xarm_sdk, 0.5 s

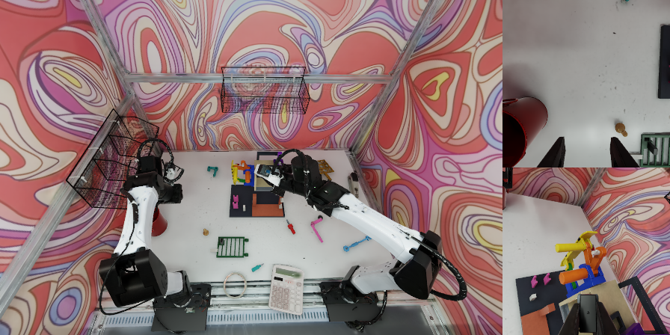R 324 7 311, 60 70 -39, 77 -38 51, 13. L 306 346 199, 39 -6 -92, 0 -100 6, 38. Camera -123 65 890, 64 -2 -77, -2 -100 1
right.set_servo_cartesian([324.0, 7.0, 311.1, 127.6, -50.3, 108.8])
right.set_gripper_position(124)
left.set_servo_cartesian([306.3, 345.8, 199.1, 176.1, -22.8, 1.2])
left.set_gripper_position(351)

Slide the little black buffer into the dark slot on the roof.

right.set_servo_cartesian([339.4, -5.0, 329.6, 152.4, -55.5, 67.5])
right.set_gripper_position(0)
left.set_servo_cartesian([309.0, 347.3, 200.9, 176.7, -23.8, 1.1])
left.set_gripper_position(359)
